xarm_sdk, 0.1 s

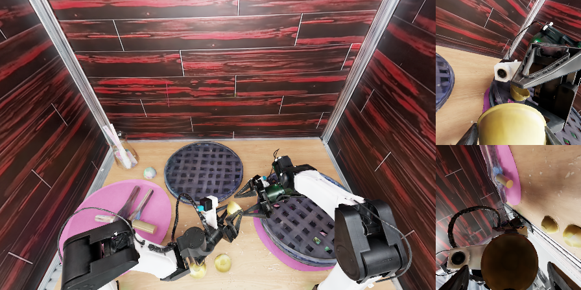R 265 -85 170, -16 92 -35, -35 -39 -85, 77. L 251 -57 159, 76 -64 0, -56 -66 50, 59. Camera -75 -27 796, 70 3 -71, 2 -100 -3
right.set_servo_cartesian([265.2, -85.2, 170.1, -112.4, 22.4, 1.0])
right.set_gripper_position(695)
left.set_servo_cartesian([251.0, -56.9, 159.5, 90.2, -60.0, 49.7])
left.set_gripper_position(531)

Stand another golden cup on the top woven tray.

right.set_servo_cartesian([262.2, -64.2, 164.3, -112.0, 21.4, 0.7])
right.set_gripper_position(686)
left.set_servo_cartesian([250.3, -56.4, 160.4, 90.4, -60.0, 49.4])
left.set_gripper_position(522)
